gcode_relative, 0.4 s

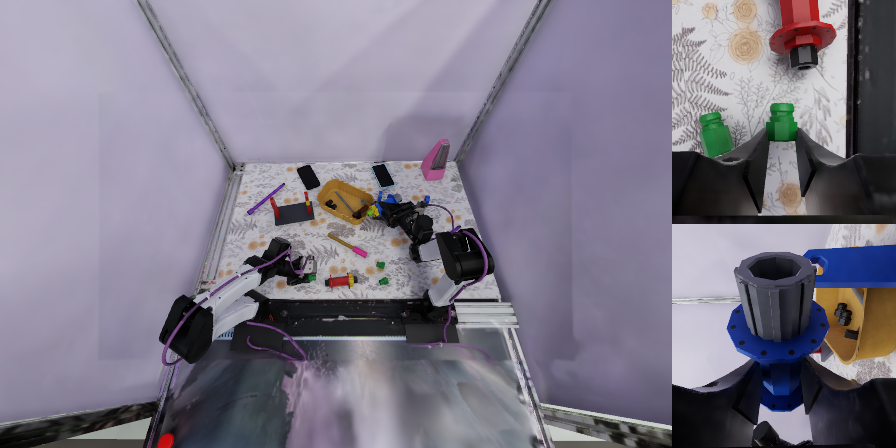R 374 -151 161, 87 49 -3, -2 -2 -100, 34. L 128 135 43, 2 -76 -65, -100 -2 -2, 27. Camera -174 11 958, 51 2 -86, 1 -100 -2

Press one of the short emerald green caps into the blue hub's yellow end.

T1 G91 G1 X0.0 Y0.0 Z0.0 A0.0 B0.0 C0.0 S0.0
T2 G91 G1 X41.8 Y-36.5 Z32.6 A0.3 B-0.9 C7.8 S0.0
